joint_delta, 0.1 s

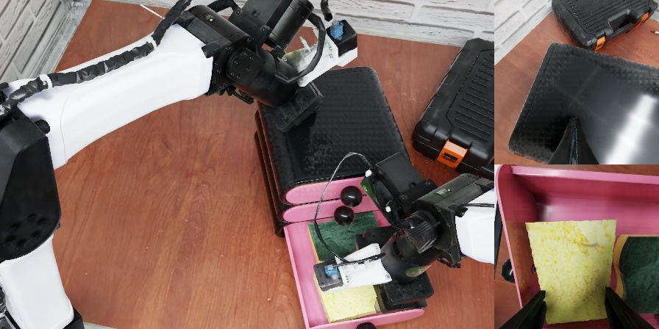R joints 41 87 49 -47 -9 -73, 178 -122 47, -5 16 -99, 92 39 2, 64. L joints -33 101 88 -40 12 16, 367 14 201, 36 -50 -79, -81 -59 0, 0. Camera -101 24 766, 53 9 -84, 18 -98 1

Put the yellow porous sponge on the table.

R499454583385506498460 L498507498486489499500
